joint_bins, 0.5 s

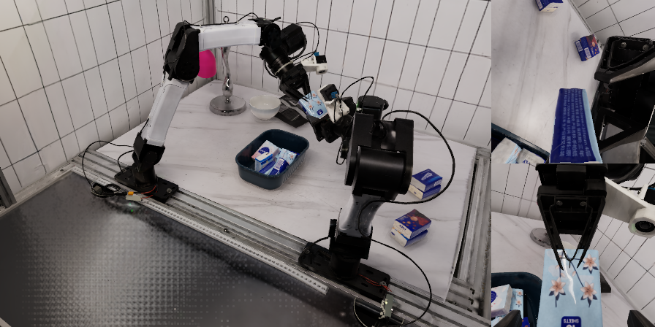R joints 16 67 24 39 -40 -26, 297 -104 229, 56 83 -5, 77 -49 41, 75. L joints -32 119 116 -66 52 2, 322 -49 235, -22 -79 -57, -60 -35 72, 17. Camera -589 -391 718, 69 41 -59, 52 -86 1

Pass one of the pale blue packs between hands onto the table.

128 128 128 129 128 128 218 128 129 129 127 128 128 28
